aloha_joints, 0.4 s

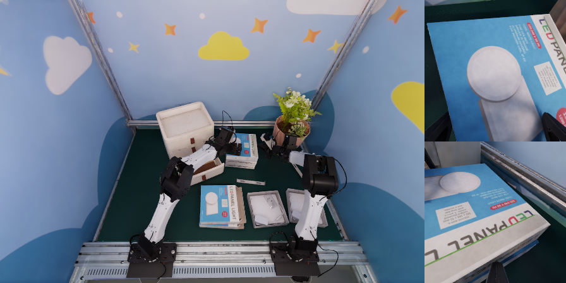R joints -6 123 77 8 -51 -40, 526 -231 99, 58 72 -38, 81 -57 14, 0. L joints -35 134 112 -20 4 -19, 504 -73 110, 55 -49 -68, -42 -86 28, 93. Camera -127 59 897, 65 -1 -76, 0 -100 1
[-0.617, 2.343, 1.957, -0.352, 0.075, -0.326, 1.00, -0.108, 2.142, 1.335, 0.144, -0.895, -0.706, 0.00]

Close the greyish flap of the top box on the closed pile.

[-0.615, 2.346, 1.929, -0.293, -0.005, -0.322, 1.00, -0.141, 2.130, 1.337, 0.112, -0.926, -0.728, 0.00]
